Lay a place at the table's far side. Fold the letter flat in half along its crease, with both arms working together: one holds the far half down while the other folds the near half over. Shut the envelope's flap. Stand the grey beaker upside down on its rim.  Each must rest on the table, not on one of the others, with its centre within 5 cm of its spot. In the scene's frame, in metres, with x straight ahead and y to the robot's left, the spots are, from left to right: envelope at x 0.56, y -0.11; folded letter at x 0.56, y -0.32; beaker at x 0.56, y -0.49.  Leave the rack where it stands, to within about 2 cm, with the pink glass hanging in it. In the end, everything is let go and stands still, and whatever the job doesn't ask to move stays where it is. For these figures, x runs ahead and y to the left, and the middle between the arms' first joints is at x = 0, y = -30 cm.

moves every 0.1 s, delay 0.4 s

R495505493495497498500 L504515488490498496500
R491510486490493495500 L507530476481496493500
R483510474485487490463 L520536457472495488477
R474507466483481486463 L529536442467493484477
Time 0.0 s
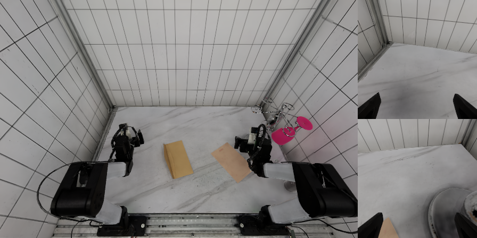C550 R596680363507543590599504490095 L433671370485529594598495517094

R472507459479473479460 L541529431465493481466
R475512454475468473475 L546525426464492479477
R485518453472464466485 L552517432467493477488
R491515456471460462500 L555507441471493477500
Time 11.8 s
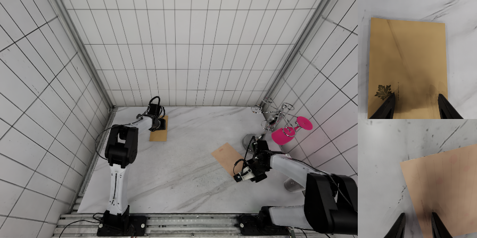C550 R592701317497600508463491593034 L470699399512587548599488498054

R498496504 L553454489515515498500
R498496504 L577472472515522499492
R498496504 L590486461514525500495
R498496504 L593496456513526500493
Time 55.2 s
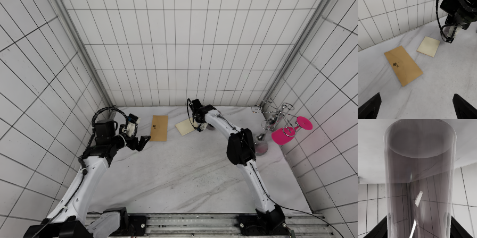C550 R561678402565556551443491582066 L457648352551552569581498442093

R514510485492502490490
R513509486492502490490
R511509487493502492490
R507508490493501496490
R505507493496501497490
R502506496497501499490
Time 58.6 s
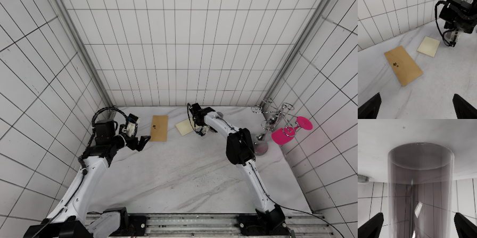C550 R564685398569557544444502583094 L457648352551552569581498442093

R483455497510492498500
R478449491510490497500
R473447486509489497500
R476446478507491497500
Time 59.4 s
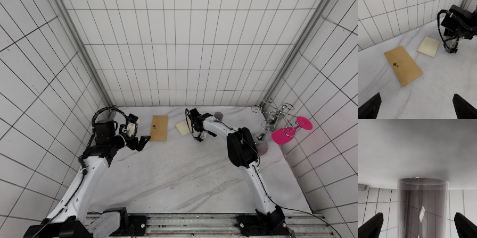C550 R558689392563560549436505577094 L457648352551552569581498442093

R497436450505508497500
R496437458507508498500
R494437467509506500500
R493440482512504501500
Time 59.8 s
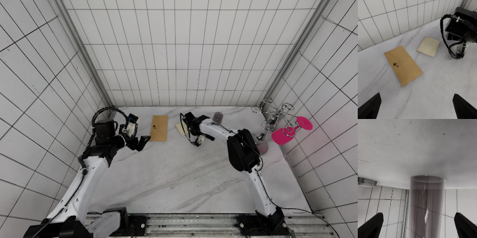C550 R552685382563562548434508575094 L457648352551552569581498442093

R492444492514501502500
R495447498513500501500
R498450501512499501500
R500451502512499500500
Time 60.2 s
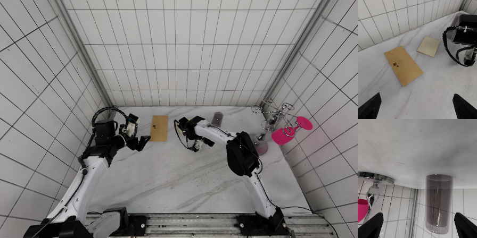C550 R548680369566563542439511579094 L457648352551552569581498442093

R501452502511499500500
R501452502511499499500
R501452502511499499500
R501455502511499499500
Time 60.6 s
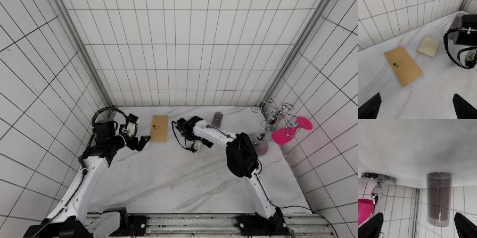C550 R546678368565563542440509580094 L457648352551552569581498442093

R501464502509499499500
R503479502506499498500
R503493502503499497500
R502502502
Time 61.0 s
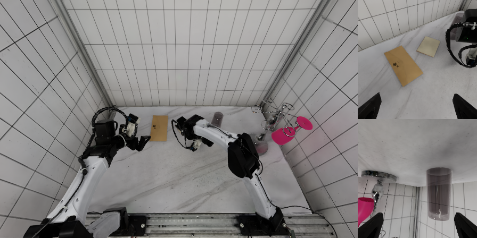C550 R546674368565562544440505580094 L457648352551552569581498442093

R501505501
R500506500
R500506500
R499505500
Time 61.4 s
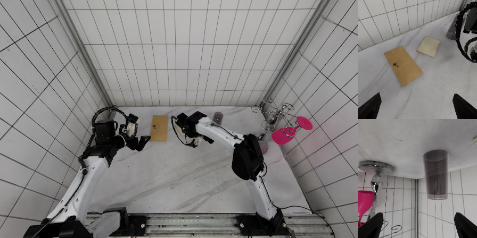C550 R546665368565558549440500580094 L457648352551552569581498442093

R499504501
R499503501
R499503500
R500503500
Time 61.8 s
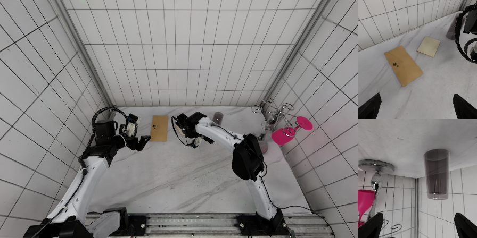C550 R547665368566557549440501580094 L457648352551552569581498442093

R500502500
hold
hold
hold
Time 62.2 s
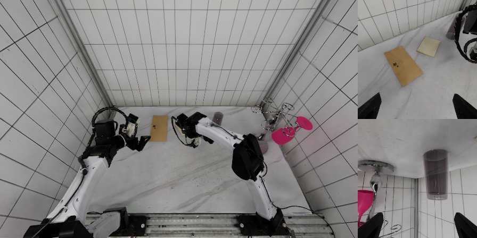C550 R547666369565557550439500580094 L457648352551552569581498442093

hold
hold
hold
hold
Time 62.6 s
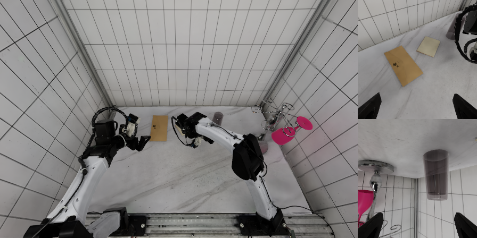C550 R547666369565557550439501579094 L457648352551552569581498442093

hold
hold
hold
hold
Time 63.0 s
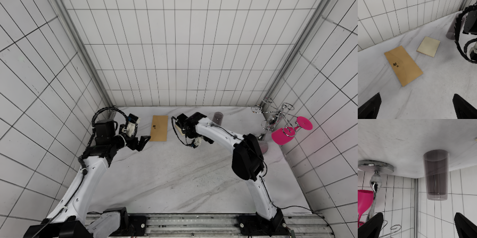C550 R547666369565557550439501579094 L457648352551552569581498442093

hold
hold
hold
hold
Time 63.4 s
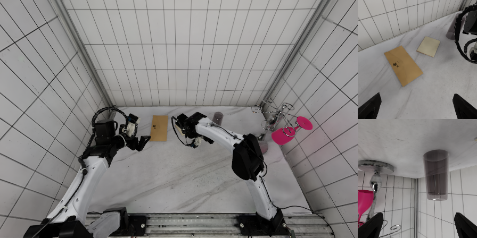C550 R547666369565557549439501579094 L457648352551552569581498442093

done
